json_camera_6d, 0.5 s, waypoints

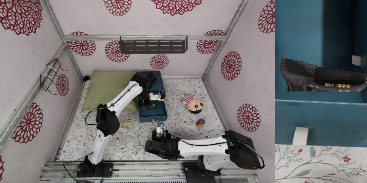R 128 239 792, -4 -33 94, 100 -9 1, 42. L 67 92 824, 25 61 75, 7 76 -65, 40. Camera 885, -1 -64 -77
{"right": {"position": [0.128, 0.239, 0.792], "rotation": [-0.085, -0.941, -0.328, 0.996, -0.092, 0.007], "gripper": 0.042}, "left": {"position": [0.067, 0.092, 0.824], "rotation": [0.966, -0.211, -0.146, 0.068, 0.760, -0.646], "gripper": 0.040}}

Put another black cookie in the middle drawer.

{"right": {"position": [0.169, 0.287, 0.782], "rotation": [-0.141, -0.990, 0.011, 0.988, -0.140, 0.067], "gripper": 0.061}, "left": {"position": [0.067, 0.093, 0.821], "rotation": [0.963, -0.210, -0.166, 0.049, 0.747, -0.663], "gripper": 0.038}}
